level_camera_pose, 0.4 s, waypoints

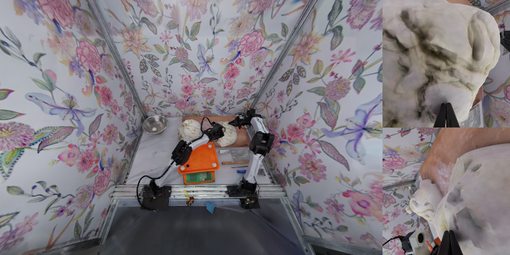R 352 740 649, -73 56 38, 47 82 -31, 0. L 271 788 563, 63 59 50, 71 -70 -6, 0. Camera 893, 0 78 63, 100 0 0
R588685412427556538547582469000 L568697391563559550571430494000

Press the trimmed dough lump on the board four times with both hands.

R588680413425555537546583469000 L567696392561562550574433495000
